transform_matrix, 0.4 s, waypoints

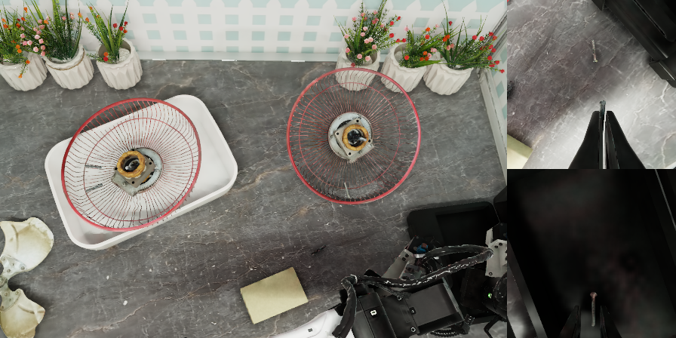R 240 -426 26, 40 -10 -91, -23 -97 0, 18. L 216 -246 89, 41 -36 -84, -63 -78 3, 3. Camera 72 1 867, 43 -3 -90, -2 -100 2
right matrix: 0.887 -0.232 0.399 0.240 -0.210 -0.973 -0.098 -0.426 0.411 0.003 -0.911 0.026; gripper: 0.018
left matrix: 0.663 -0.626 0.411 0.216 -0.510 -0.779 -0.364 -0.246 0.548 0.031 -0.836 0.089; gripper: 0.003

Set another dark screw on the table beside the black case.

right matrix: 0.885 -0.232 0.403 0.240 -0.209 -0.973 -0.101 -0.426 0.415 0.005 -0.910 0.028
left matrix: 0.638 -0.638 0.431 0.218 -0.533 -0.770 -0.351 -0.257 0.556 -0.006 -0.831 0.046; gripper: 0.000
